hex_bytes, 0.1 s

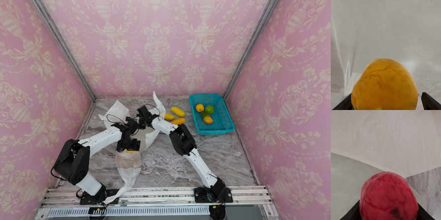R -215 844 572, -62 69 37, 7 -43 90, 61. L -221 830 357, -1 100 2, 100 1 -3, 88. Camera 880, 0 77 63, 100 0 0

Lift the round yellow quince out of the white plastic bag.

80080080080080080069D80A8058048008008001D2
